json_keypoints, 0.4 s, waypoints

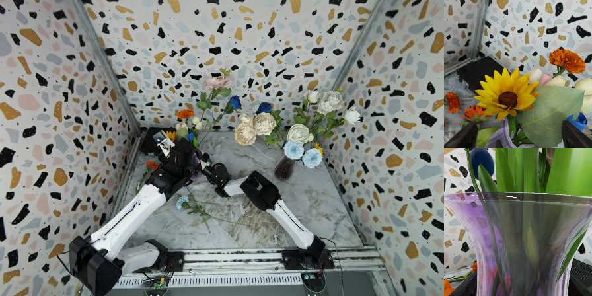R 431 202 149, 53 78 33, 82 -57 1, 75. L 354 236 328, 91 32 -26, 40 -82 40, 75. Camera -130 61 881, 64 -2 -76, -2 -100 1
{"right": {"points": [366.8, 108.5, 109.1, 391.6, 228.8, 148.7, 469.9, 174.9, 149.5]}, "left": {"points": [245.0, 198.2, 359.1, 373.5, 197.4, 346.9, 335.1, 275.6, 308.4]}}

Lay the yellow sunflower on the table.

{"right": {"points": [367.2, 107.8, 109.7, 394.1, 226.7, 148.8, 467.7, 176.3, 149.7]}, "left": {"points": [246.8, 188.1, 358.4, 373.0, 212.4, 348.0, 321.1, 279.8, 306.4]}}
